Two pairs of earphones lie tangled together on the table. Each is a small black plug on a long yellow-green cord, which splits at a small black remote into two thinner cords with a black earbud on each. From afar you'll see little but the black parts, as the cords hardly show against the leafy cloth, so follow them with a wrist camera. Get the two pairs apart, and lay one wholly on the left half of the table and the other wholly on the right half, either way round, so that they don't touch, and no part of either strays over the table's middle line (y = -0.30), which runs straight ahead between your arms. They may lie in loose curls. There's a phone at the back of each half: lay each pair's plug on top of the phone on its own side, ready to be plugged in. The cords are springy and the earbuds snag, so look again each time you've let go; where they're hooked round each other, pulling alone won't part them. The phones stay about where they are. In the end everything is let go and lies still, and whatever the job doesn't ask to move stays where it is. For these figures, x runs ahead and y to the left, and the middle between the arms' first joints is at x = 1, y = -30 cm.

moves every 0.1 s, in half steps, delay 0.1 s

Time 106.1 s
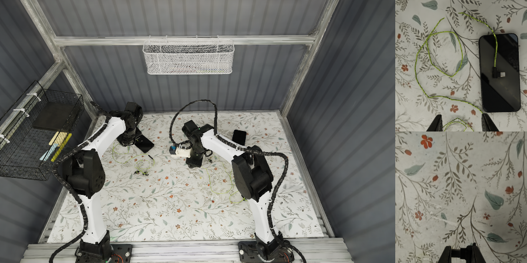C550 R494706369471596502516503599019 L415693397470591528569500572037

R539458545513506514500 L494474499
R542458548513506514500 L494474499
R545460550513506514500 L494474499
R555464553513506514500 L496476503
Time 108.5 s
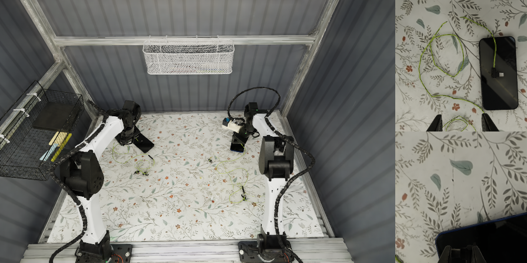C550 R549710408462590520549501587019 L414690397471591530569499572037

R526480528505502507500
R525480525506502506500
R520478522506502506500
R515478518506500506500
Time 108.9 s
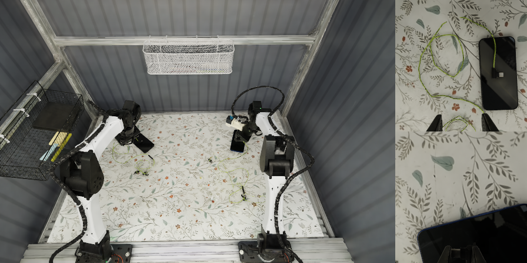C550 R553711411461590521551502586019 L414690397471591530569499572037

R514478517506500506500
R514478519506500506500
R517480519504502505500
R514478517505502503500
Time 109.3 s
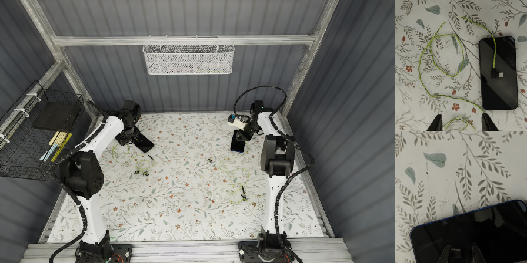C550 R555711413461589522552502586019 L414690397471591530569499572037

R508478511505500503500
R504478509505500503500
R501478510505500503500
R501478510505500503500
R501478510505500503500
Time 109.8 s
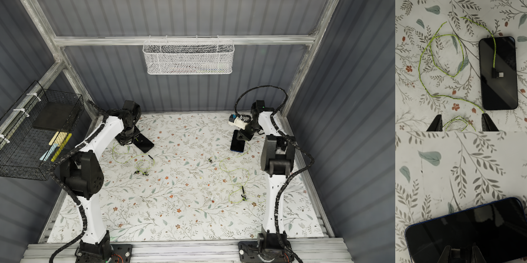C550 R556711413461589522552502585019 L414690397471591530569499572037

R502480508505500503500
R502486505
R502492501
R501494503
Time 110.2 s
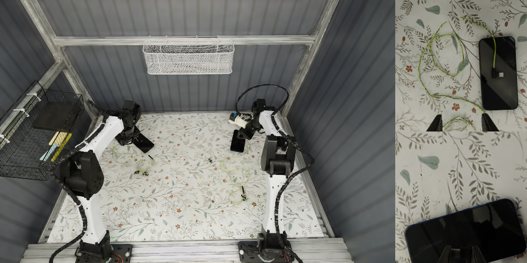C550 R556709414460588524552501585019 L414690397471591530569499572037

R499494502
R499494502
hold
hold
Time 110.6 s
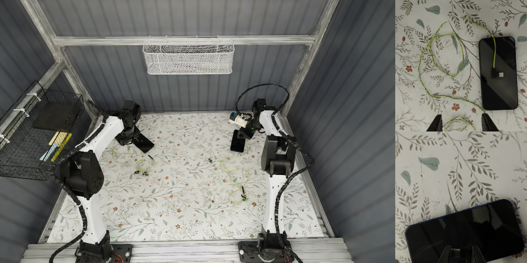C550 R556709414459588524552501585019 L414690397471591530569499572037

R500522500
R500544500
R501552498
R500550500
R501536503
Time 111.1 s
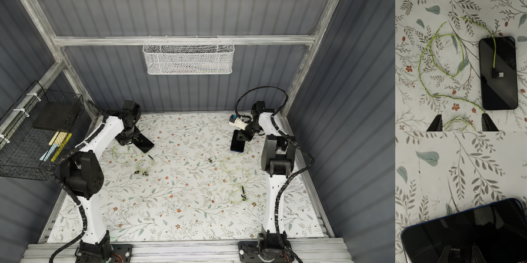C550 R556714414459588523552502585019 L414690397471591530569499572037

R500530504
R500528500500500500518
R501524498499500502518
R500524496497500501511
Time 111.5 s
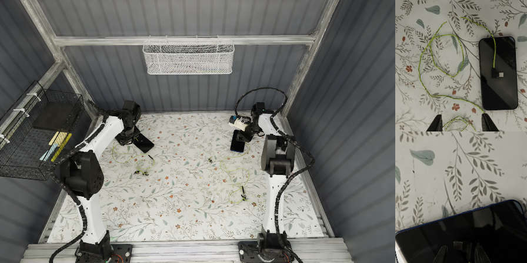C550 R556715415459588525552500585036 L414690397471591530569499572037

R500522496
R500522496
R500522496
R501496494
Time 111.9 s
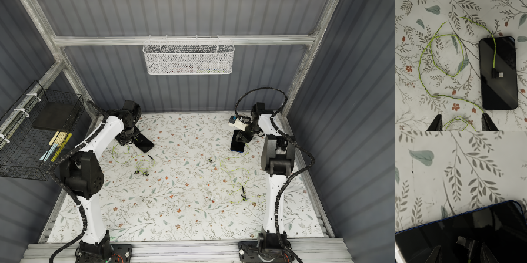C550 R556715415459588525552500585036 L414690397471591530569499572037

R500466496
R501428478
R503398461
R506396435
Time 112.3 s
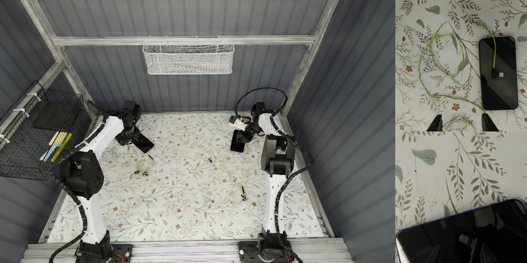C550 R556713413459588522552503585036 L414690397471591530569499572037

R509392425
R509404430507500499500
R505430455507498499500
R503448461
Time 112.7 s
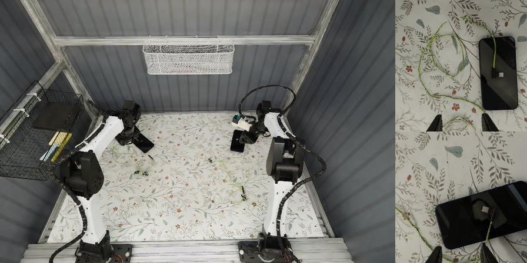C550 R558701402459588523552502585036 L414690397471591530569499572037

R501460464
R502458460
R502450467
R503446474507500499500
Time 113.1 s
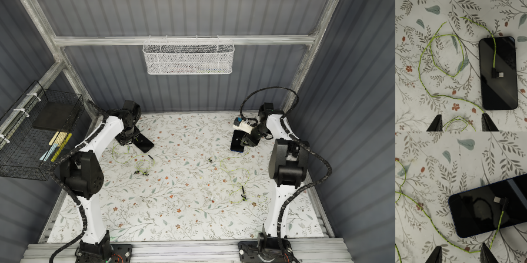C550 R558701397459589521552504585036 L414690397471591530569499572037

R501450478507500499500
R502456476
R501460473
R500460475
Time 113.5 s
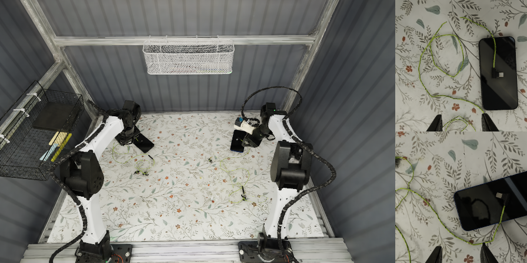C550 R559698395459588522552503585036 L414690397471591530569499572037

R500460479
R499462486
R500464488
R499468490
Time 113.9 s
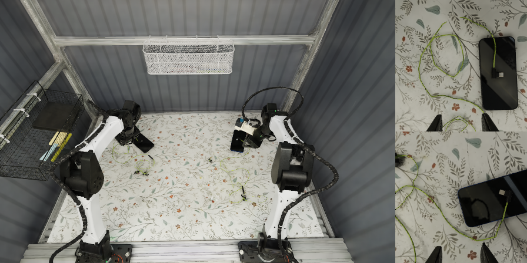C550 R559697393459588522552503585036 L414690397471591530569499572037

R499468490
R499468490
R499466490
R499470493
R500482496
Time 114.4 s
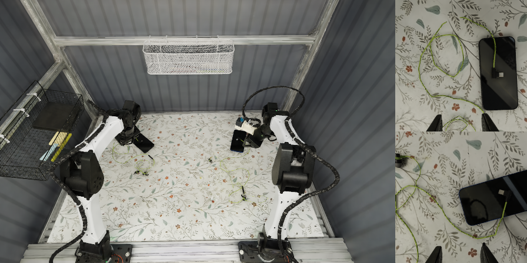C550 R559694392459588524552501586036 L414690397471591530569499572037

R499496497
hold
hold
hold
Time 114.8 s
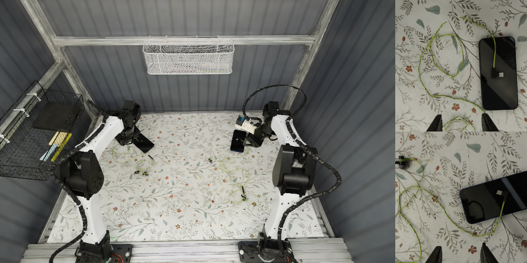C550 R559693392459588524552501586036 L414690397471591530569499572037

hold
hold
hold
hold
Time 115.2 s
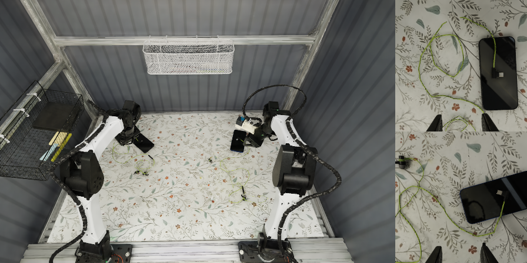C550 R559693392459588524552501586036 L414690397471591530569499572037

hold
hold
hold
hold
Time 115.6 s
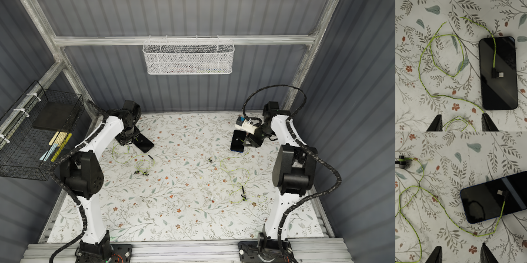C550 R559693392459588524552501586036 L414690397471591530569499572037

hold
hold
hold
hold
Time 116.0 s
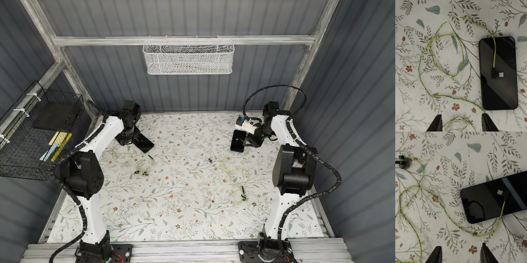C550 R559693392459588524552501586036 L414690397471591530569499572037

done
